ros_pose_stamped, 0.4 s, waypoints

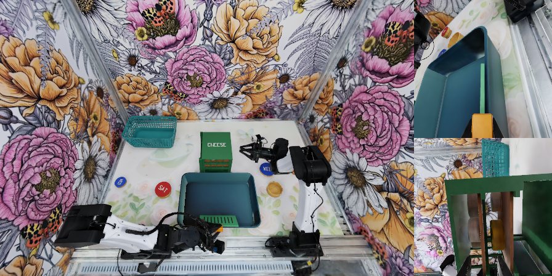R 421 -128 125, 25 97 -2, -6 -1 -100, 25. L 59 11 89, 36 -82 -44, -75 2 -66, 16. Camera -133 47 886, 64 1 -77, -1 -100 -2
right_pose: {position: {x: 0.4211, y: -0.1282, z: 0.1246}, orientation: {x: -0.706, y: 0.112, z: -0.068, w: 0.696}}
right_gripper: {position: 0.0252}
left_pose: {position: {x: 0.0590, y: 0.0109, z: 0.0887}, orientation: {x: 0.464, y: -0.710, z: 0.522, w: 0.085}}
left_gripper: {position: 0.0158}

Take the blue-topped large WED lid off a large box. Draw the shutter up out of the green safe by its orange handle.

right_pose: {position: {x: 0.4173, y: -0.1254, z: 0.1302}, orientation: {x: -0.704, y: 0.092, z: -0.076, w: 0.700}}
left_pose: {position: {x: 0.0583, y: 0.0100, z: 0.0895}, orientation: {x: 0.463, y: -0.710, z: 0.523, w: 0.088}}
left_gripper: {position: 0.0000}
